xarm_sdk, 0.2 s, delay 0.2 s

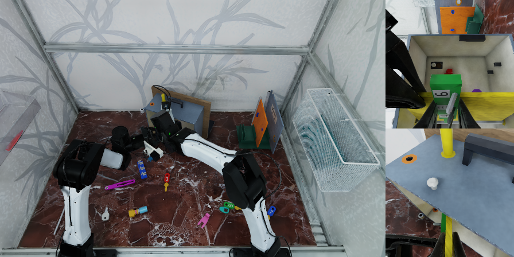R 469 44 200, 83 15 -53, 17 -99 -1, 6. L 461 63 159, 43 -90 0, 1 0 -100, 25. Camera -151 -43 902, 65 -2 -76, -1 -100 2
right.set_servo_cartesian([468.7, 43.9, 200.1, -179.4, -57.7, 9.3])
right.set_gripper_position(53)
left.set_servo_cartesian([460.7, 62.6, 158.9, -89.8, 0.3, -154.6])
left.set_gripper_position(230)

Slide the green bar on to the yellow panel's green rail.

right.set_servo_cartesian([469.4, 43.3, 198.1, -179.4, -58.0, 8.8])
right.set_gripper_position(0)
left.set_servo_cartesian([489.0, 76.3, 160.8, -89.4, 0.1, -151.1])
left.set_gripper_position(0)
